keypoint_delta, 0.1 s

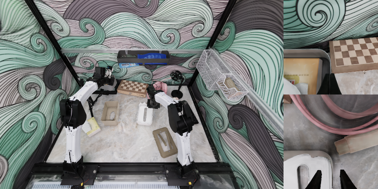R 95 758 508, 2 96 28, 99 2 -12, 32. L -250 614 689, 24 61 76, 95 1 -31, 2. Camera 799, 0 76 65, 100 0 0

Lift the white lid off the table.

R502509496506502495497502495 L496512525456498514462498504
